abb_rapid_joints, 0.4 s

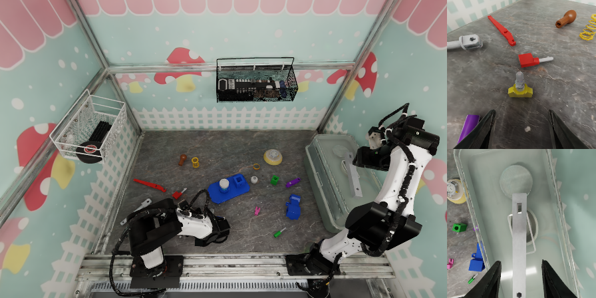R joints -35 94 111 -87 -8 -20, 291 -480 289, 37 -10 -92, -24 -97 1, 46. L joints -66 99 38 -50 -57 -114, 198 208 35, 68 53 -51, 61 -79 0, 60. Camera -115 47 883, 63 -1 -78, -1 -100 0
T_ROB_R: MoveAbsJ [-35.5,94.0,111.0,-86.6,-8.3,-20.1], vmax, fine, tool0;
T_ROB_R: g_MoveTo 46.0;
T_ROB_L: MoveAbsJ [-66.4,99.2,37.6,-49.9,-56.7,-114.2], vmax, fine, tool0;
T_ROB_L: g_MoveTo 60.2;

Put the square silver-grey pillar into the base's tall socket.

T_ROB_R: MoveAbsJ [-34.8,92.4,100.2,-75.5,-9.0,-19.0], vmax, fine, tool0;
T_ROB_R: g_MoveTo 45.6;
T_ROB_L: MoveAbsJ [-59.2,97.8,31.8,-31.7,-59.0,-98.9], vmax, fine, tool0;
T_ROB_L: g_MoveTo 60.5;
